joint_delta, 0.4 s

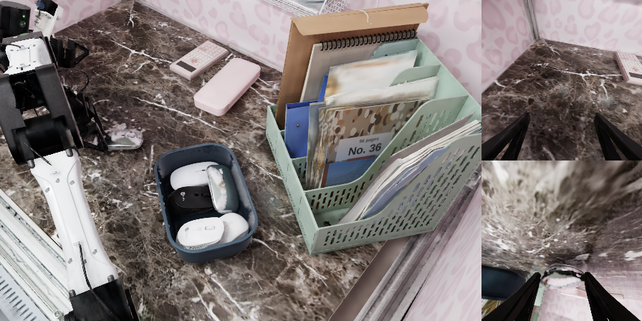R joints 65 148 132 -83 24 -87, 258 83 26, 31 -30 -90, 46 87 -14, 60. L joints 5 89 26 34 -6 -8, 389 354 76, 86 17 -48, 23 -97 7, 89. Camera -39 -567 691, 51 41 -75, 64 -77 1

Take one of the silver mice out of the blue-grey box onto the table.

R501496499499502499488
